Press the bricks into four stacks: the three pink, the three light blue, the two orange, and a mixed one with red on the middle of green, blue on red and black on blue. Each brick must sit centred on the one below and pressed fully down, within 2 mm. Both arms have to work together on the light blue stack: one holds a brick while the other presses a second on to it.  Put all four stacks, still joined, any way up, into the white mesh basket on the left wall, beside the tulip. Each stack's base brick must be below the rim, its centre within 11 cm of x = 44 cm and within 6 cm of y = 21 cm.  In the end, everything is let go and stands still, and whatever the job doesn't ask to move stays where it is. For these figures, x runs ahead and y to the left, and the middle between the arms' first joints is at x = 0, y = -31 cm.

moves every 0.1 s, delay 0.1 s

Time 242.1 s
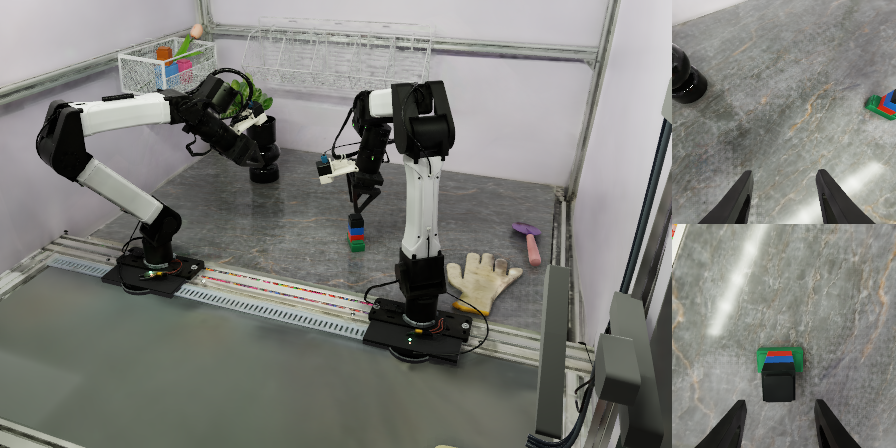C530 R514662545476597497487500599052 L452643569552571547566501425050

R520482496500526501500
R520485496501528502500
R519489496501529502500
R519491499501530502500
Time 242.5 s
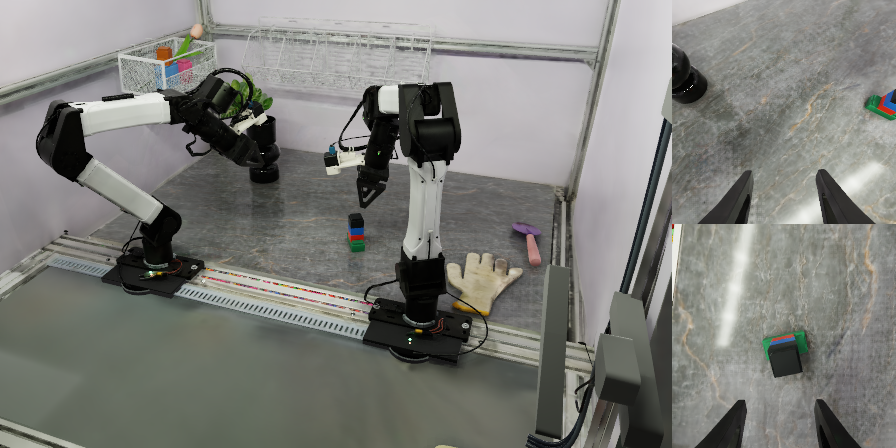C530 R519659543475597501509501600052 L452643569552571547566501425050

R518492501502531502500 L512502495500503499500
R519492503503531502500 L525505490501506499500
R518493503504529502500 L537507486501509498500
R518493504504526501500 L541508488502508497500
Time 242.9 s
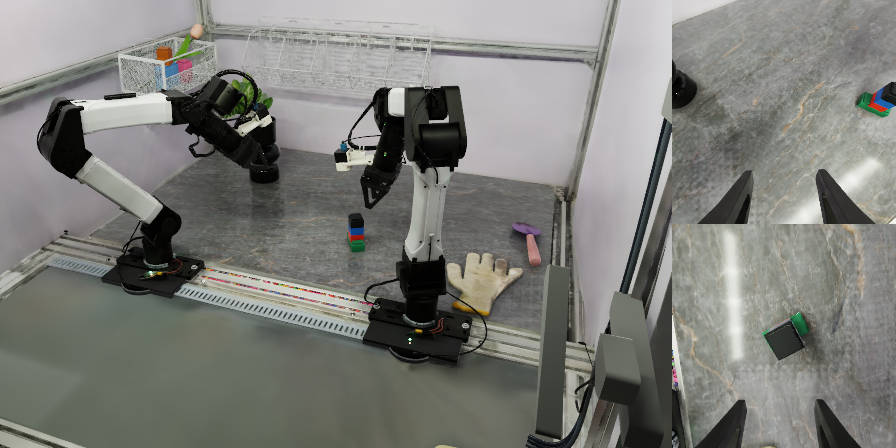C530 R523658541474596506537504593052 L457644566555572543561501421050

R516493505504523500500 L537507492502506496500
R515493506504522500500 L537507492503506496500
R516494506504521500500 L539507491503506495500
R517494505505521499500 L542508489503507495500
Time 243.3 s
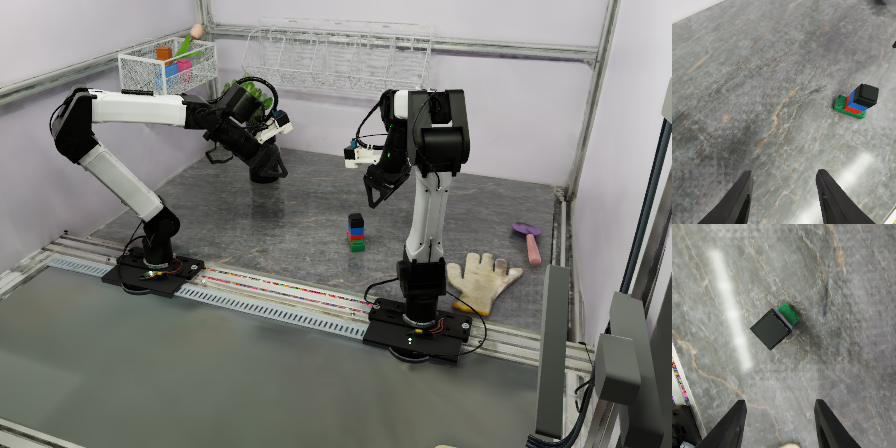C530 R527658541475596511556504583052 L469647561561570537551501414050

R514493505505516499500 L529506494502504496500
R514493505505516499500 L529505494502504496500
R515493506505518499500 L532504493502505495500
R517494505505520499500 L540506489502507495500
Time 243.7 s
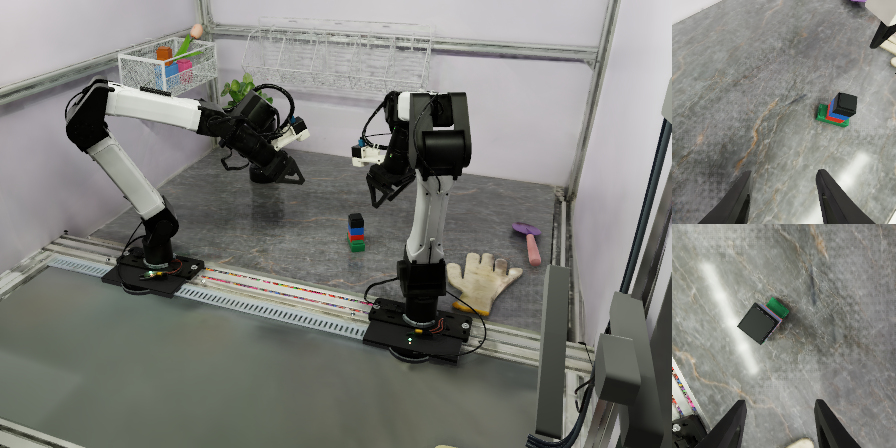C530 R529658541477596515568504574052 L480649558565569533544501410050

R514493505505515499500 L531502492502505496500
R514492506506516499500 L533497493502506494500
R515493506506517498500 L538493493503507493500
R517493505506520498500 L547495489503509492500
